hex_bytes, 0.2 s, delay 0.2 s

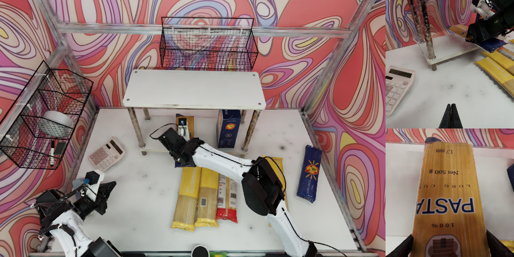R -27 772 548, 3 66 75, 100 -4 -1, 76. L -275 732 339, 51 32 80, 84 0 -54, 0. Camera 891, 1 78 63, 100 -1 0

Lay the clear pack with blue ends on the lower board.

8137E58F57F481C82F669800800800800800800FFF
